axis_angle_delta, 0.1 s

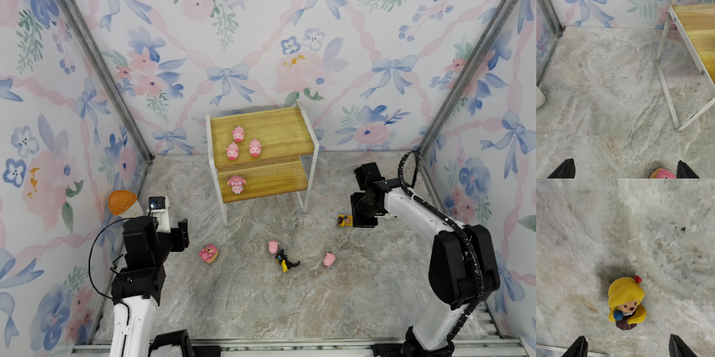R 392 -218 85, 27 4 -96, -96 4 -27, 54. L 304 333 218, 85 2 -52, 1 -100 -1, 69. Camera -79 63 907, 61 1 -79, -1 -100 -2

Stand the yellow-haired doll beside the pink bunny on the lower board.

right position: 0.0 0.0 0.0; gripper: 5.4
left position: 0.0 0.0 0.0; rotation: 0.16 -0.99 -0.01 0.1; gripper: 7.0
